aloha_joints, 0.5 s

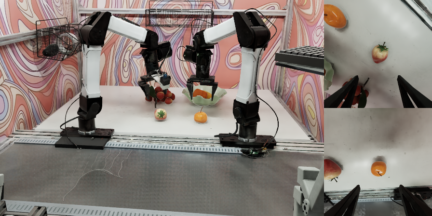R joints 40 88 67 -68 0 45, 202 -136 111, 0 0 -100, -10 -100 0, 82. L joints -45 96 75 -62 5 98, 218 59 114, 1 -15 -99, -59 79 -13, 82. Camera -1072 -108 503, 94 10 -33, 11 -99 0
[-0.791, 1.670, 1.316, -1.090, 0.092, 1.711, 0.86, 0.706, 1.544, 1.169, -1.193, 0.006, 0.791, 0.86]

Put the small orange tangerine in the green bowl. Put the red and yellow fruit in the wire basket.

[-0.858, 1.616, 1.215, -1.022, 0.053, 1.740, 0.88, 0.725, 1.540, 1.103, -1.149, 0.012, 0.796, 0.88]
